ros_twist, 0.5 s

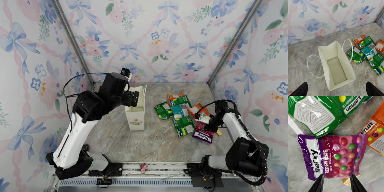R 243 -364 96, 14 3 -99, 87 -49 11, 44. L 264 150 435, 76 -26 -60, -32 -95 -1, 93. Camera -116 78 887, 62 -1 -78, 0 -100 1

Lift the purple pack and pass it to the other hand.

right_twist: {linear: {x: 0.006, y: -0.019, z: -0.059}, angular: {x: 0.04, y: 0.03, z: 0.00}}
right_gripper: {position: 0.044}
left_twist: {linear: {x: 0.000, y: 0.000, z: 0.000}, angular: {x: 0.00, y: 0.00, z: 0.00}}
left_gripper: {position: 0.093}
